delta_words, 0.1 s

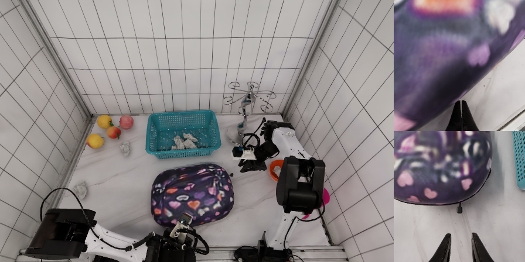R 186 759 441, -57 82 -8, -11 2 99, 25. L -48 847 218, 35 65 67, 88 1 -47, 0. Camera 887, 0 76 64, 100 0 0

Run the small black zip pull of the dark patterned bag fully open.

R left 6 down 14 near 1 tipaway 0 open 1
